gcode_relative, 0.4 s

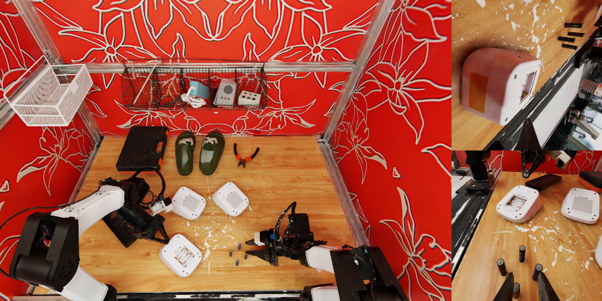R 173 -126 71, 9 95 -31, 100 -7 6, 24. L 188 150 98, -31 -63 -72, -22 -68 69, 0. Camera -110 -45 873, 67 0 -75, 0 -100 0

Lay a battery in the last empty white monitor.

T1 G91 G1 X0.1 Y0.0 Z0.3 A0.1 B0.1 C0.1 S23.7
T2 G91 G1 X0.0 Y0.0 Z-7.9 A0.0 B-0.3 C-0.2 S0.0
